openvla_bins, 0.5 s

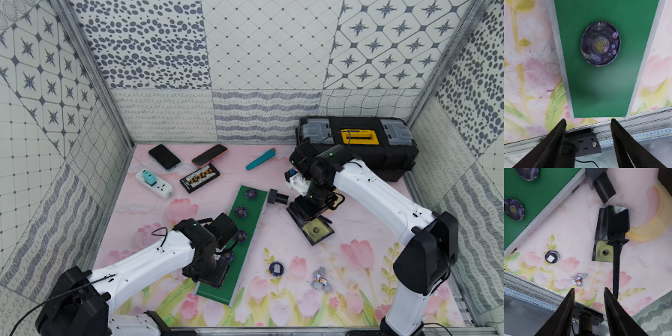R 166 132 810, -3 59 81, 82 -45 36, 37. L -120 305 788, -1 64 77, 94 27 -21, 58. Camera 887, 0 -64 -77

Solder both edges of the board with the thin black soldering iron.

150 129 133 129 143 152 109 128 128 128 128 128 128 167
